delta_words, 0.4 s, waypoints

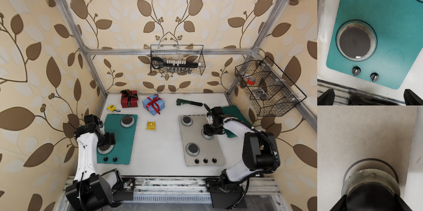R 341 830 428, -1 98 22, 100 0 6, 62. L -321 730 304, -6 98 17, 95 1 30, 93. Camera 888, -1 78 63, 100 1 0

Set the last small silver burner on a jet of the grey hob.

R down 14 away 1 tipnear 1 close 11 L right 26 up 11 near 14 tipaway 1 cw 2 open 1
